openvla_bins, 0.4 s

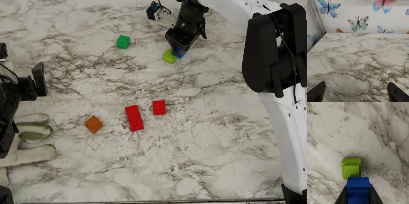R 73 -150 851, -12 44 89, 56 -71 43, 31. L -324 -82 744, -4 -67 74, 100 -4 3, 91. Camera 697, 0 -52 -86

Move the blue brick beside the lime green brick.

128 128 128 128 128 128 55 128 128 128 128 128 128 255
